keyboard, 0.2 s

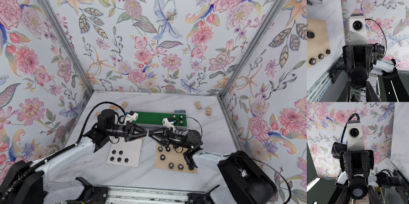R -9 569 285, -97 -13 19, -14 99 -4, 28. L -50 564 286, 98 17 -3, 17 -99 -1, 24. Camera 809, -1 76 65, 100 1 0

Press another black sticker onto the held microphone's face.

R> x6 L> d4 f1 x3
